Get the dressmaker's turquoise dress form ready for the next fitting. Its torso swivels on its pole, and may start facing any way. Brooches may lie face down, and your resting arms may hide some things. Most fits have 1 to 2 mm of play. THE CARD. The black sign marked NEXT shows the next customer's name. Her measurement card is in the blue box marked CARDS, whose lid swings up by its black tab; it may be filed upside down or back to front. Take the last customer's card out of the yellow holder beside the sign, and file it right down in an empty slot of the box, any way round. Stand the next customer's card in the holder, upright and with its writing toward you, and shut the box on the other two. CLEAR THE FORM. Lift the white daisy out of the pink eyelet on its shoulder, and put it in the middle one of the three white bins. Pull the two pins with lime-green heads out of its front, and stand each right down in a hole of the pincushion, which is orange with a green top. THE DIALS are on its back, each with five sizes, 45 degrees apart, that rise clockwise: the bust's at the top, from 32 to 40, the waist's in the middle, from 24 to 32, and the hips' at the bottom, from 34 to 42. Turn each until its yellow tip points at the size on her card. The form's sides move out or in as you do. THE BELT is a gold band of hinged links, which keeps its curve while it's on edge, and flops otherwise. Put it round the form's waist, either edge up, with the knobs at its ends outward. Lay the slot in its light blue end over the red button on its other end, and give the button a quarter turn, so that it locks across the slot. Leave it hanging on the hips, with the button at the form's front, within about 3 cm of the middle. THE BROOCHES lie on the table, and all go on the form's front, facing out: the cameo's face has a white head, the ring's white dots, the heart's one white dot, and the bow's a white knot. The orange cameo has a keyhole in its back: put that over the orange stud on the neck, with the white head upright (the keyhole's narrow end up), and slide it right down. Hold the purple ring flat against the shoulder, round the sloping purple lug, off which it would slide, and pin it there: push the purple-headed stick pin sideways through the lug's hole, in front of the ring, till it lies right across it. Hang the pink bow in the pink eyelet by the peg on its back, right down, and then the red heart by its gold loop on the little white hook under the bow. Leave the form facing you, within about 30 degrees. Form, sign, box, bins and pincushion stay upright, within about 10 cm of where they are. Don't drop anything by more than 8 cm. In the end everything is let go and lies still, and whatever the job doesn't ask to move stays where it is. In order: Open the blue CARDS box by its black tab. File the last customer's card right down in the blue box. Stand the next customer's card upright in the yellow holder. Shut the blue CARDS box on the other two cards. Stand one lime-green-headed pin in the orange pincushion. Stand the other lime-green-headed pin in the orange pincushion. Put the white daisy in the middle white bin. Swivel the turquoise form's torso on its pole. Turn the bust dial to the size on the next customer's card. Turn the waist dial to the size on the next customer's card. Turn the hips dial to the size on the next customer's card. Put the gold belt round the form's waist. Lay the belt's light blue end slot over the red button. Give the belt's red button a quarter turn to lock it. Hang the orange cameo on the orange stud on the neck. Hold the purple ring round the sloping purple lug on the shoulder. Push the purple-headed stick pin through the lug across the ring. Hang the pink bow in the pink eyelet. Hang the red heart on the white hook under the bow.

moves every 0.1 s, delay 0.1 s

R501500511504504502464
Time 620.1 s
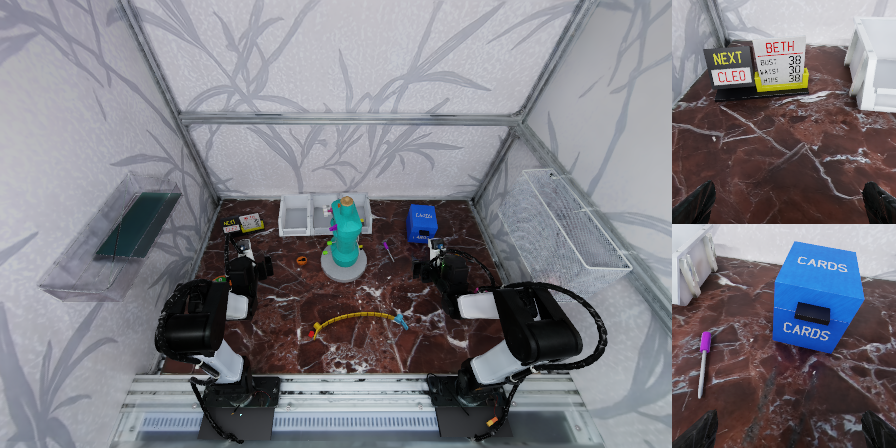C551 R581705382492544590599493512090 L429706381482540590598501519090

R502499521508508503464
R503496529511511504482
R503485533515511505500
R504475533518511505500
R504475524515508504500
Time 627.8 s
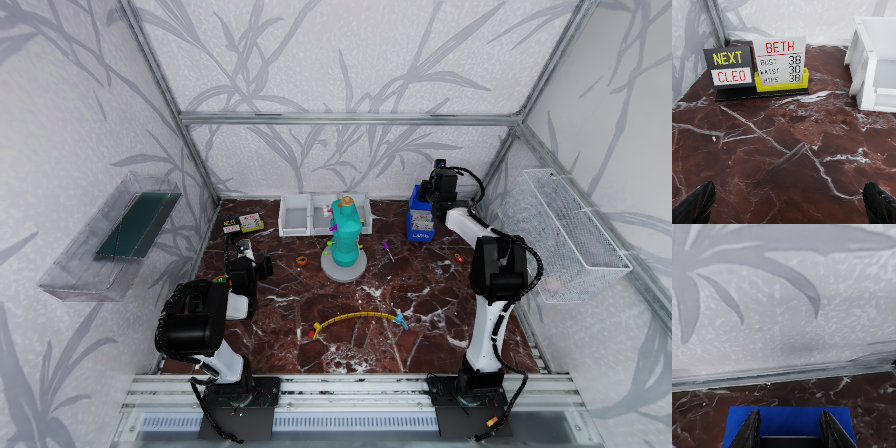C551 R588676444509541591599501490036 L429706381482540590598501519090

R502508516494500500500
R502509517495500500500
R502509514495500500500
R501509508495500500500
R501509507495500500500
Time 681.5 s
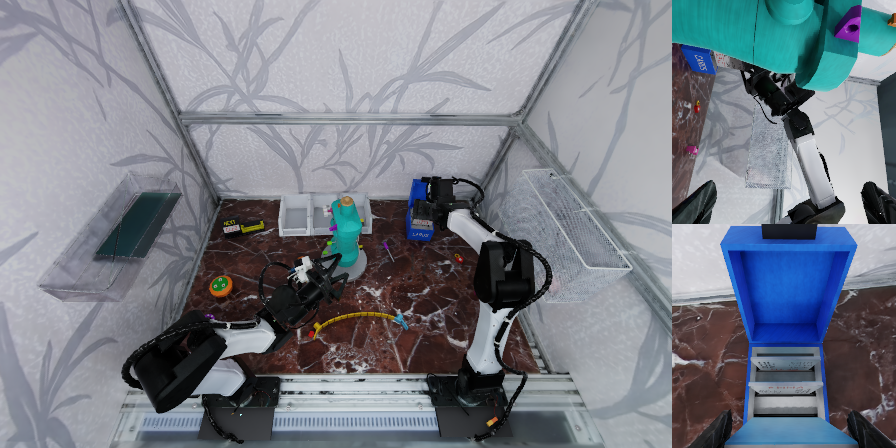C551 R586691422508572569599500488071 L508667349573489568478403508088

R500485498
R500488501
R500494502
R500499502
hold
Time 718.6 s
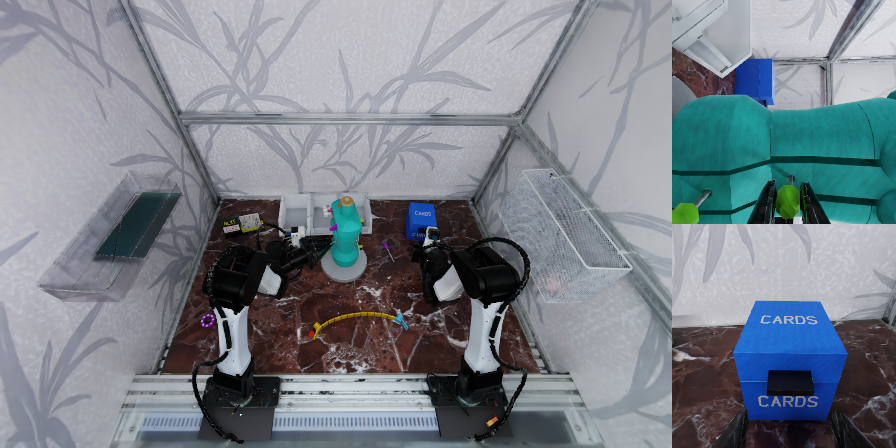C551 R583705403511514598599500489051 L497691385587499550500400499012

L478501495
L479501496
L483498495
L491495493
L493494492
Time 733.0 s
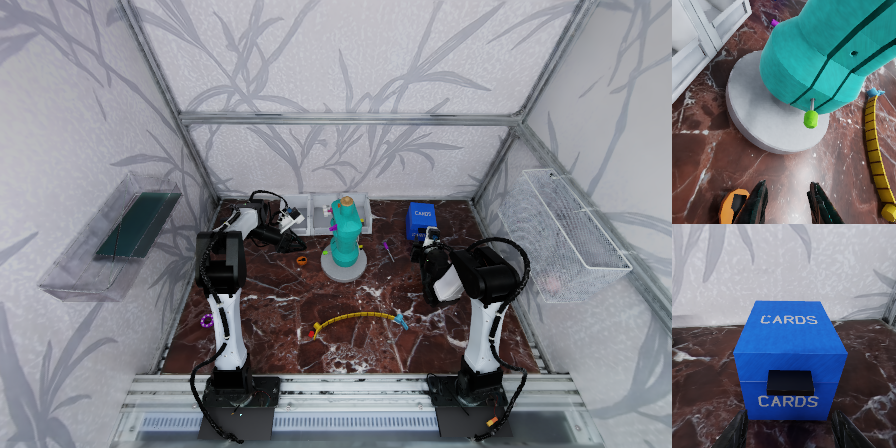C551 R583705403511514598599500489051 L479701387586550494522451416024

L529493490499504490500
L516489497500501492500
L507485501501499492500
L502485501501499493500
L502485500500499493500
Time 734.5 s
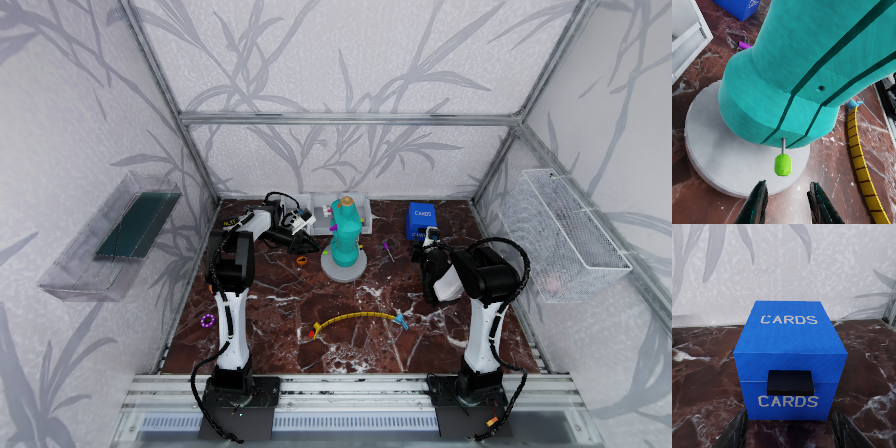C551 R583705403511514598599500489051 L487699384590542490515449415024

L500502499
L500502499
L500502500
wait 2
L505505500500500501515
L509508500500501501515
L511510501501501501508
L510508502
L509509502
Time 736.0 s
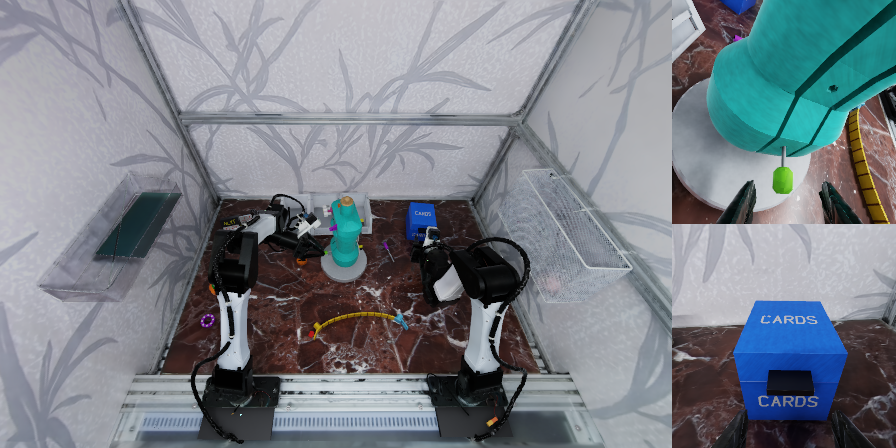C551 R583705403511514598599500489051 L492703383590542489514448416038

L505505504
L503504504
L502504503
L502504502
L502504502
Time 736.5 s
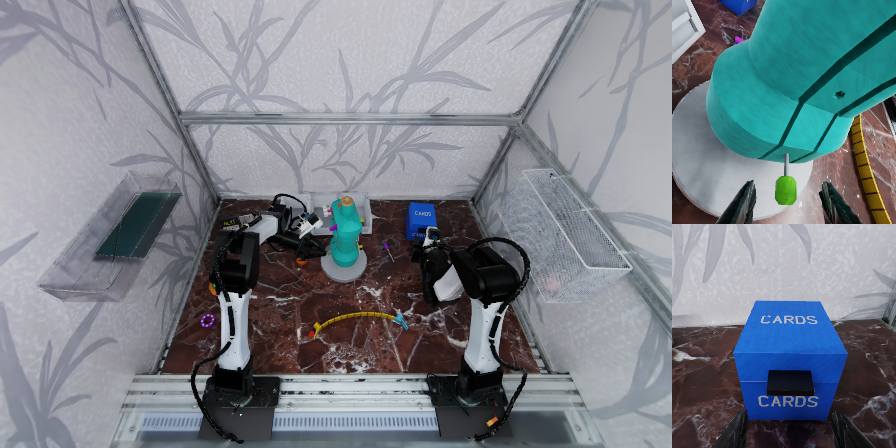C551 R583705403511514598599500489051 L493703384590542490515448416038

L501504501
L501503501
L500503501
hold
hold
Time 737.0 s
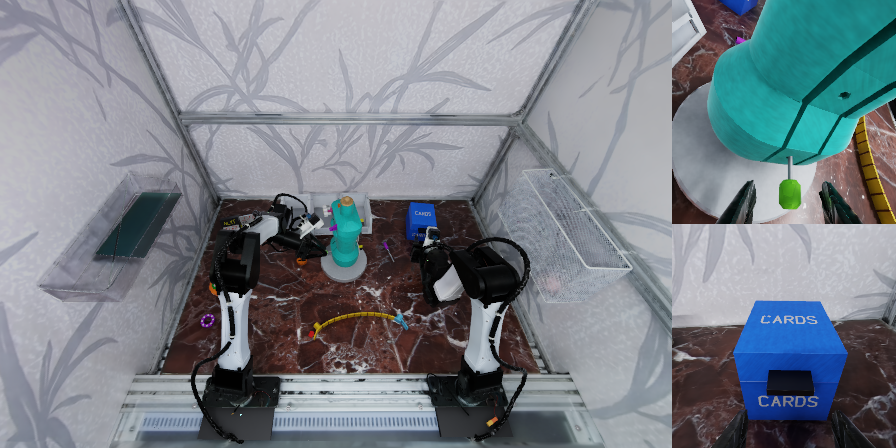C551 R583705403511514598599500489051 L493704384590543490515450415038

hold
hold
L500500500499500500494
L500500500499500500494
L500500500499500500488
L500500500499500500488
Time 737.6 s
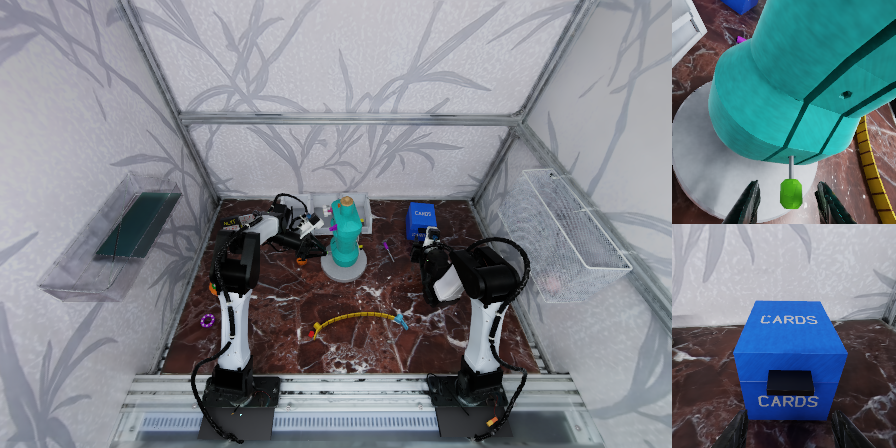C551 R583705403511514598599500489051 L493704384590543490515450415029

L500500500499500500488
L500500500499500500488
L500500500499500500490
L500500501500500500492
L500500501500500500493
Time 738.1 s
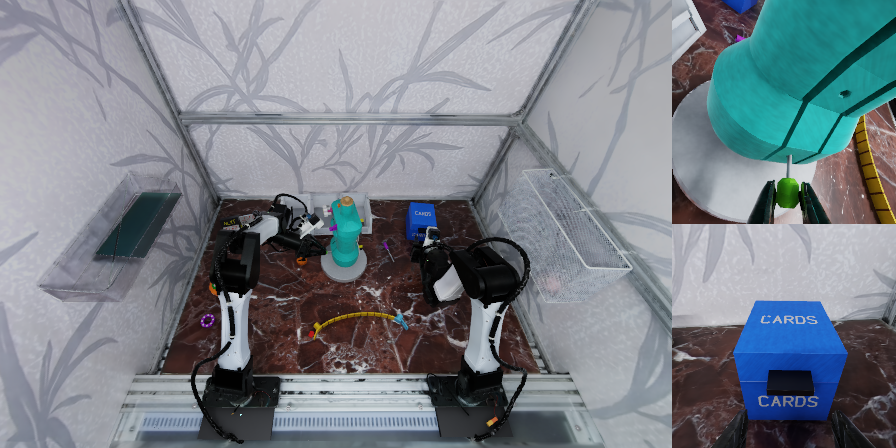C551 R583705403511514598599500489051 L493704384589544490515449415013

L500500501500500499495
L500500501500500499495
L493500501500499499504
L486500500
L482500498
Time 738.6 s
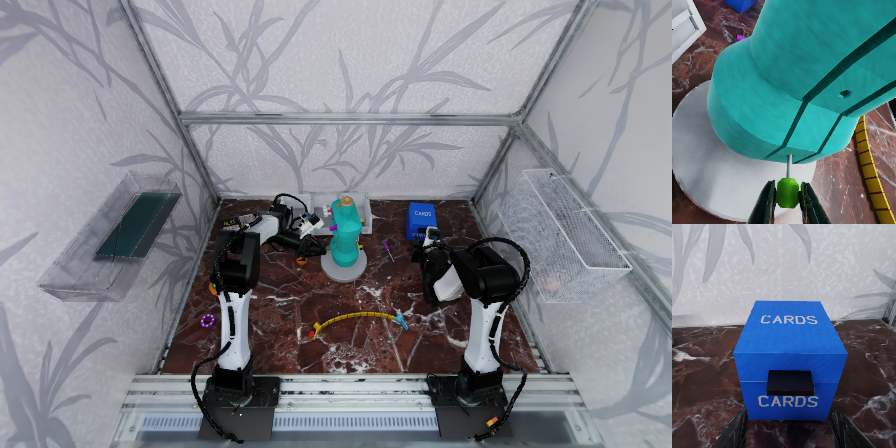C551 R583705403511514598599500489051 L492704384589544490515449415013

L478500497
L478500497
L481501497
L485502496
L490503495
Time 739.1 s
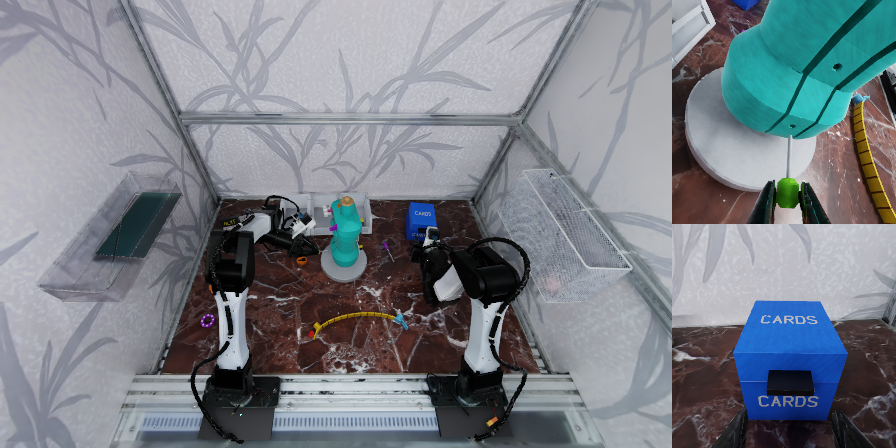C551 R583705403511514598599500489051 L485703384589544491516450415013

L491503496
L490503497
L488503498
L487503497
L490503497
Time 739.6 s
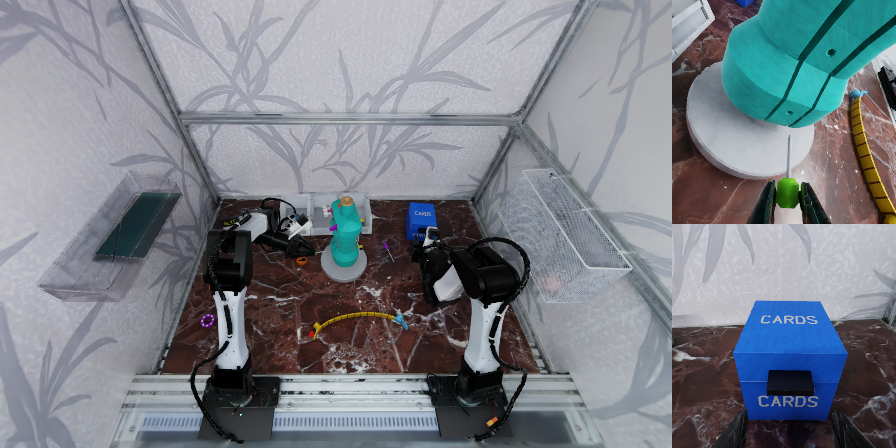C551 R583705403511514598599500489051 L483703383589544490515450415013

L494503497
L496503498
L497503498
L497503499
L497503499
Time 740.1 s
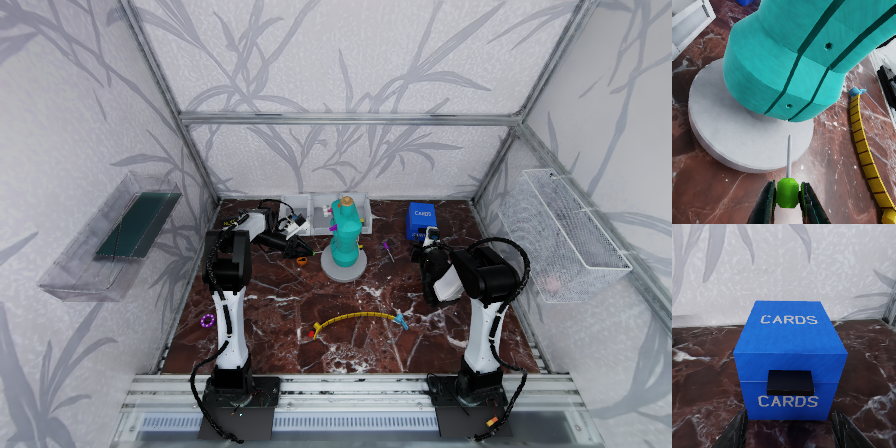C551 R583705403511514598599500489051 L482703383589544490515450415013

L497502499
L498501499
hold
hold
hold
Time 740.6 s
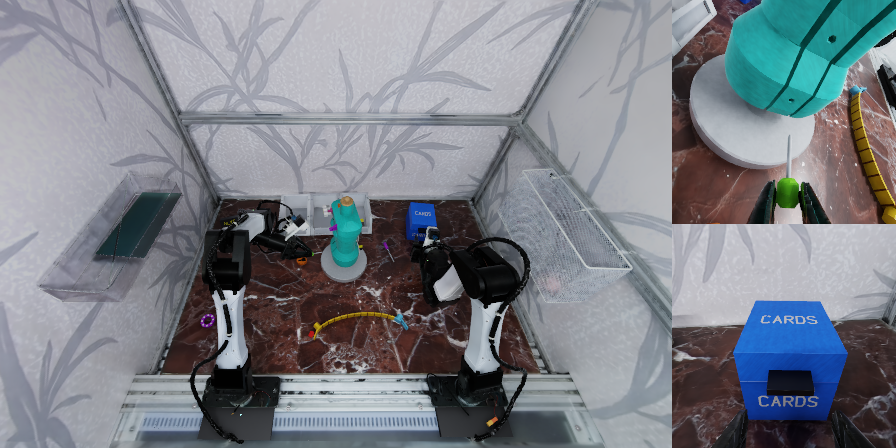C551 R583705403511514598599500489051 L481704382590543490515450415013

hold
L488498495499501507500
L475496490499502516500
L462495487499503523500
L456493486501505528500
L454488484502506531500
L453485482502507532500
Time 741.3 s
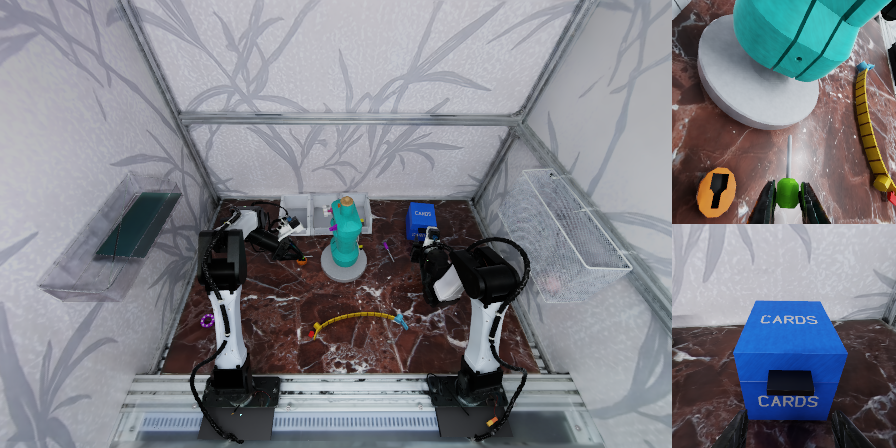C551 R583705403511514598599500489051 L470705379579560486523450417013

L452484481502507533500
L450486480501507533500
L449488480501507533500
L448487481501507533500
L447486482501507534500
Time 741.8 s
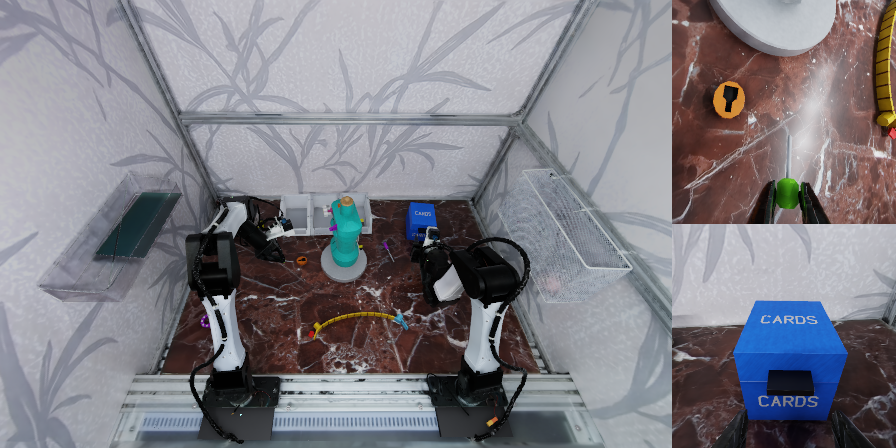C551 R583705403511514598599500489051 L454703374554582481532459415013

L446484483501507534500
L446483483501507534500
L445483483501507534500
L444482483502506534500
L444481483502506534500
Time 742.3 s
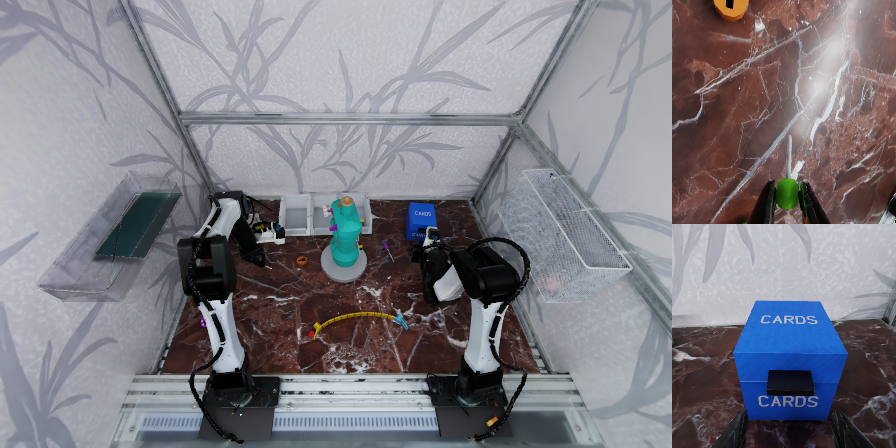C551 R583705403511514598599500489051 L438701369521595477537471412013

L443482481501506534500
L443483481500506534500
L443484482500506535500
L443483485502506535500
L443481487503506535500
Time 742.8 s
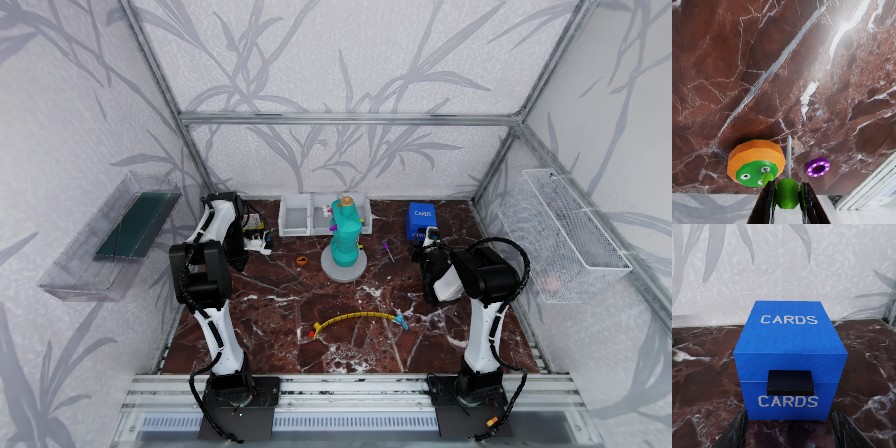C551 R583705403511514598599500489051 L421698362487596474539481410013

L443479490504506535500
L455480495505505528500
L459485497505504526500
L463488498505504524500
L464491497504504523500
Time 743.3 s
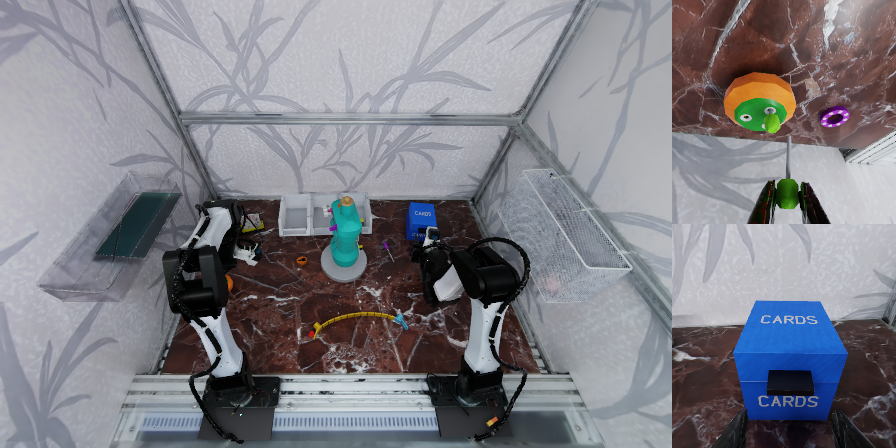C551 R583705403511514598599500489051 L408697358461589475536490407013

L470488500505503519500
L478490503506502515500
L484492505506501512500
L487494503505501510500
L489495503505500510500
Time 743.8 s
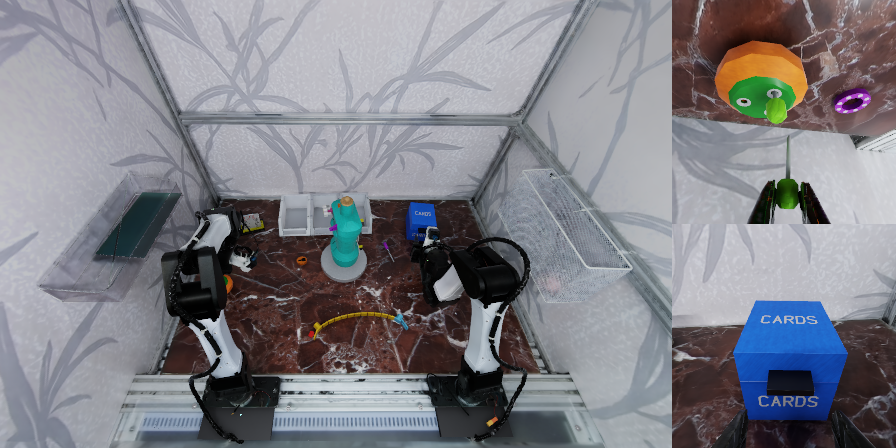C551 R583705403511514598599500489051 L403700357452585477535494406013

L489496503505500509500
L489497503505500509500
L490497503504500508500
L490495502504500508500
L490493502504500508500
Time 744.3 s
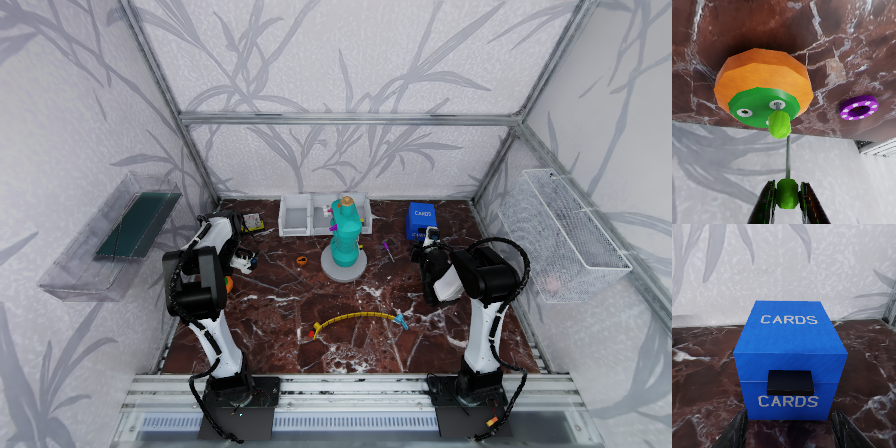C551 R583705403511514598599500489051 L403702357451585478535495406013

L490492501503500508500
L490490501503500508500
L490490502503500508500
L490490501503500508500
L492490501503500507500
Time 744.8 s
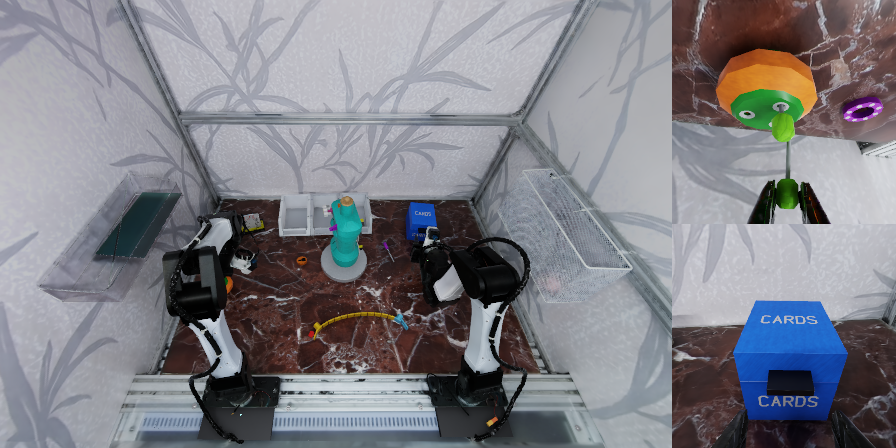C551 R583705403511514598599500489051 L402703357449584478534497406013

L494491501503500505500
L496492501502500503500
L498496501
hold
hold
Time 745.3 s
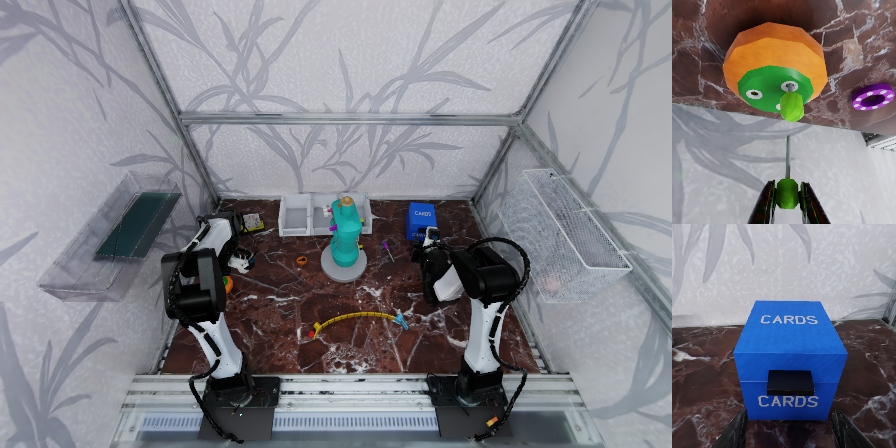C551 R583705403511514598599500489051 L400700358445581480534500406013

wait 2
L502504502
L504507503
L505509505
L505510505
L505513505
L504516504
L504518504
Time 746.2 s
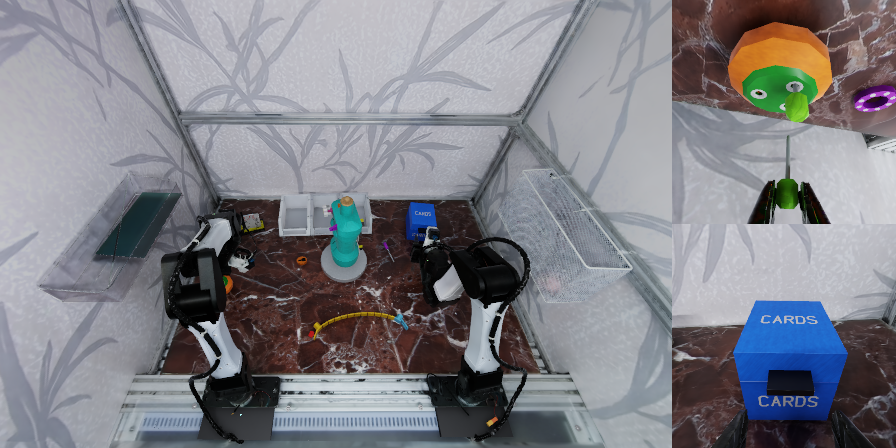C551 R583705403511514598599500489051 L400701358445582481535502406013

L505517502
L505515501
L505513500
L505512501
L505512500
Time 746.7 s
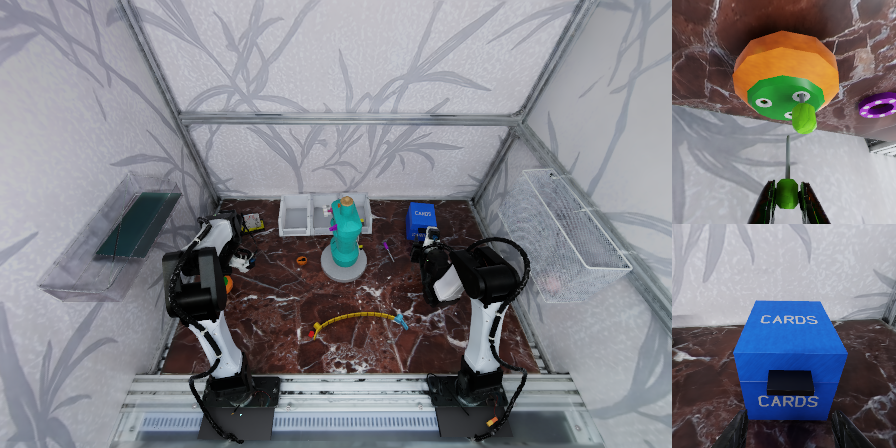C551 R583705403511514598599500489051 L400702359445582482535502406013

L504510500
L503506500
L501502500
hold
hold
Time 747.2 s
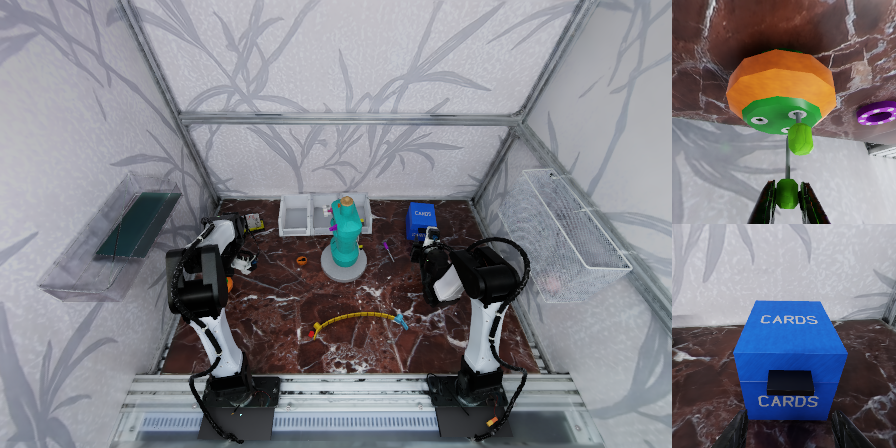C551 R583705403511514598599500489051 L401705359445581480535500406013

L501504500
L501506500
L501509500
L501510500
L501510501
L500510501
L500510501
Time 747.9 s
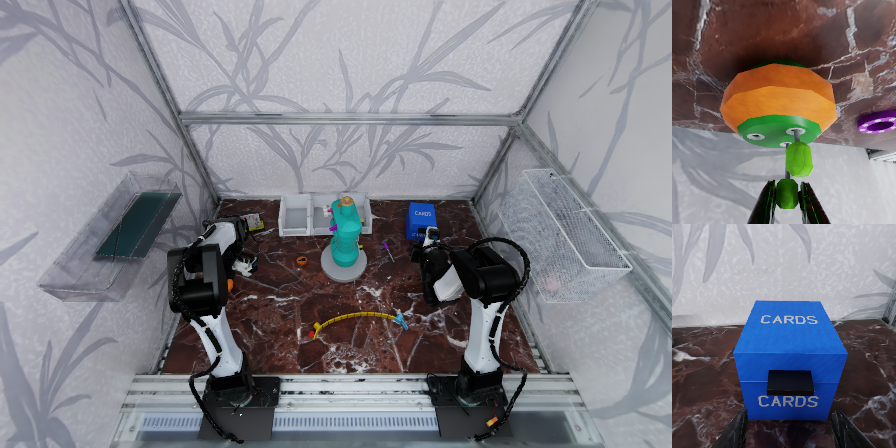C551 R583705403511514598599500489051 L401708359446581480535500406012

L500510501
L500507501
L500507501
L500508501
L500509501
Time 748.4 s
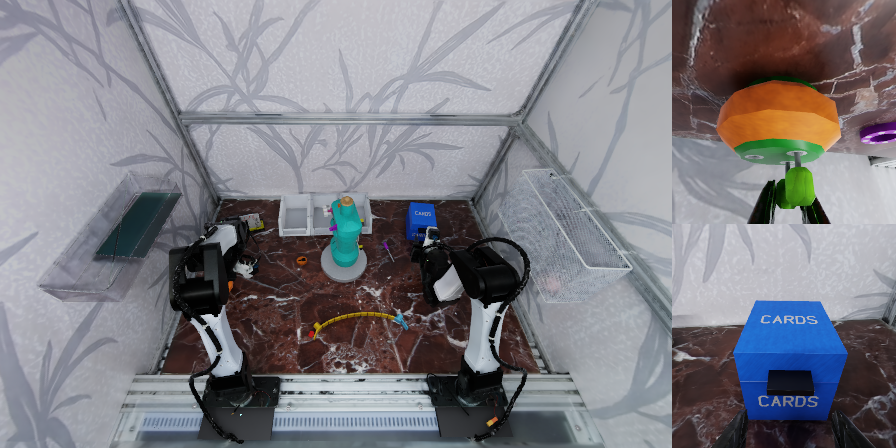C551 R583705403511514598599500489051 L401711359446581480535500406012

L500512501
L501511502
L500500500500500500500
hold
hold
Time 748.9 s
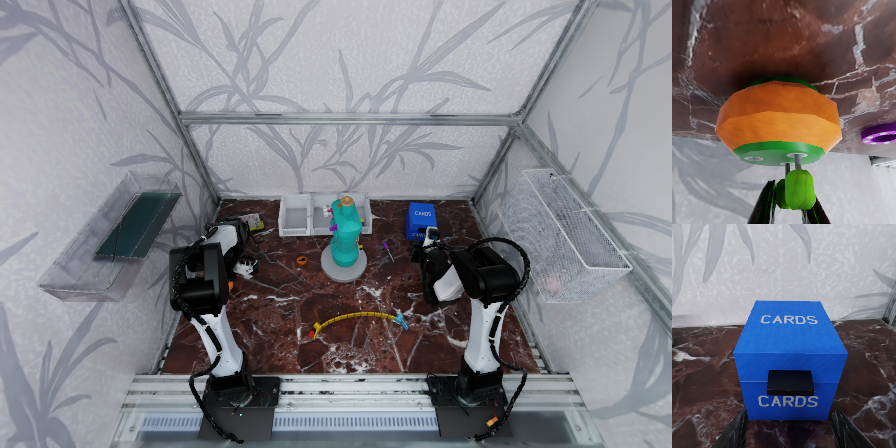C551 R583705403511514598599500489051 L401711359445581480534500406012

hold
L500501500500500500514
L500501500500500500512
L500501500500500500507
hold
hold
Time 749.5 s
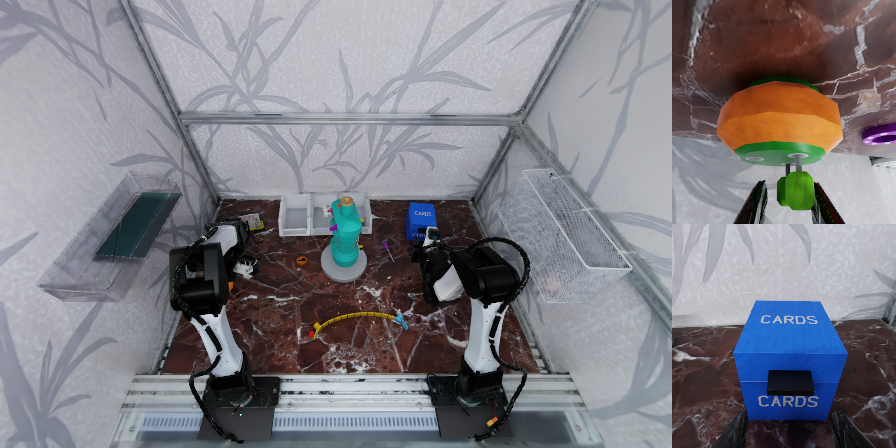C551 R583705403511514598599500489051 L401711359445581480534500406024

hold
L503485501
L506470502
L514458505501500495500
L521451508503501490500
L528454508505501483500
L533459506506501478500
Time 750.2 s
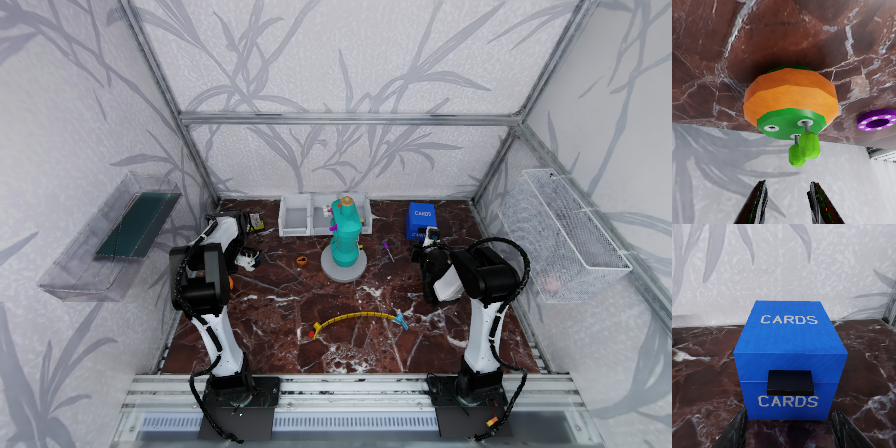C551 R583705403511514598599500489051 L406702363451585482534500406024

L536463506506501475500
L538466506506502473500
L540467507507503472500
L541468508507504471500
L543468509507504471500
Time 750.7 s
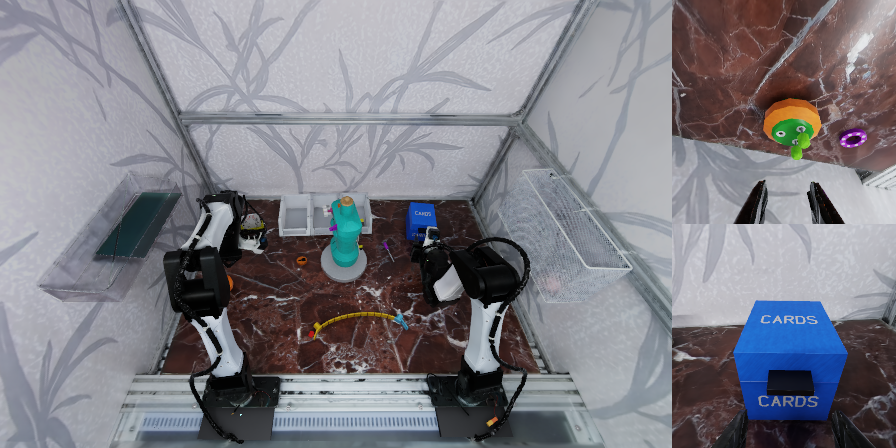C551 R583705403511514598599500489051 L418692368478597490534498406024

L544468510508504471500
L544471510507504471500
L544473510507504470500
L544475511507504470500
L544476512507504470500
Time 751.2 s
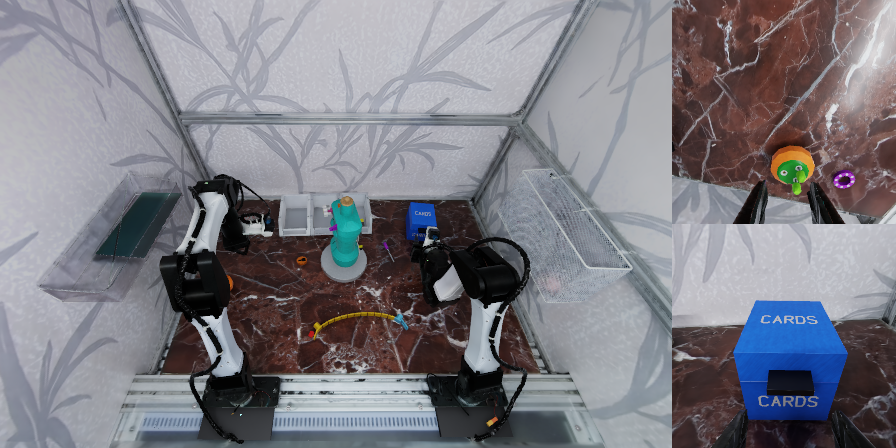C551 R583705403511514598599500489051 L432683374511599501531497405024

L543476512507504469500
L543474513508504469500
L544473513509505469500
L544472514509505469500
L543471515510504469500
